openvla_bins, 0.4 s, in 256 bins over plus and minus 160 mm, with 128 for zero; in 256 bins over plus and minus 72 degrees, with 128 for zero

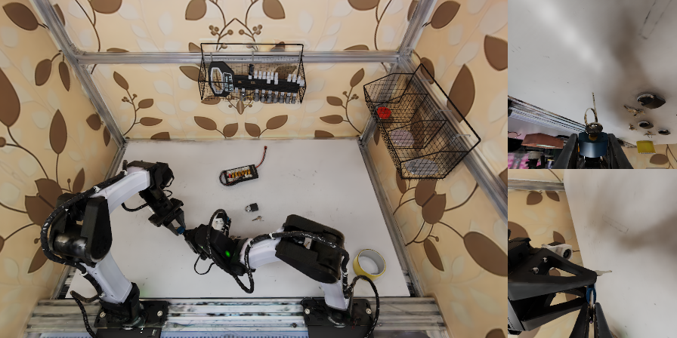R -214 210 847, -74 -16 65, 32 77 55, 3. L -246 198 867, 36 78 51, 59 -61 52, 24. Camera 892, -1 -63 -78

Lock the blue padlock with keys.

119 124 135 126 128 130 0 127 127 128 127 127 127 2
